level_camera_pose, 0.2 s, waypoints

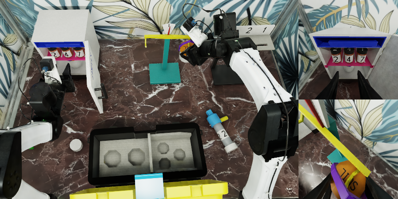R 143 666 541, -51 69 52, 69 -4 73, 60. L -309 676 473, -2 11 99, 100 -1 2, 42. Camera 843, 0 89 45, 100 0 0
R536666385449569552569496573060 L423669368498511599600499502042

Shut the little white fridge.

R536666386449569552569496572053 L423669368499511599600499502042
